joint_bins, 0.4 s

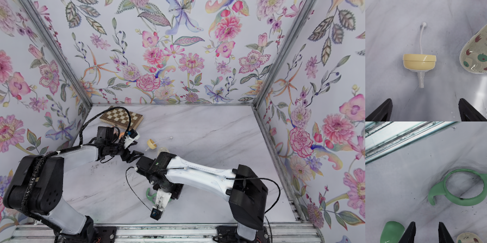R joints 63 105 84 -73 1 -94, 141 -17 98, -2 -6 -100, 38 92 -6, 27. L joints -5 99 49 -6 40 37, 368 164 64, 39 -67 -63, -84 -53 5, 80. Camera -62 -63 798, 64 0 -77, 0 -100 0

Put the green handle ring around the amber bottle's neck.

128 128 128 128 128 128 72 128 128 128 127 128 128 219
